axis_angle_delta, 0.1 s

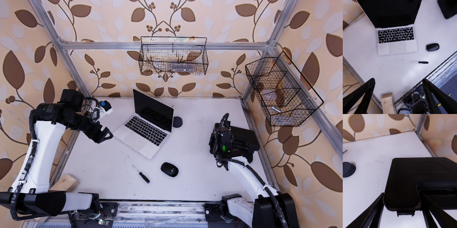R 326 -307 130, 75 -22 -63, -28 -96 0, 66. L 264 246 293, 34 -30 -89, -65 -76 1, 93. Camera -130 -58 888, 63 2 -77, 1 -100 -1

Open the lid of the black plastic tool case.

right position: -3.9 0.6 2.5; rotation: 0.08 0.54 0.84 8.6; gripper: 2.5
left position: 0.0 0.0 0.0; rotation: -0.39 0.91 -0.10 0.1
